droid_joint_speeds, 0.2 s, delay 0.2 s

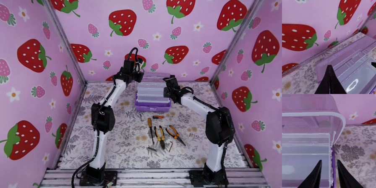R joints 25 112 89 -22 20 19, 509 -136 153, 75 -3 -66, -6 -100 -1, 38. L joints -18 131 130 -30 14 8, 598 65 237, 71 -48 -52, -56 -83 0, 0. Camera -117 65 880, 64 0 -77, -1 -100 -1

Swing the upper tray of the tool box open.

[0.02, 0.02, 0.04, -0.05, 0.03, 0.01, 1.00, 0.00, 0.04, 0.23, -0.02, 0.03, 0.03, 1.00]
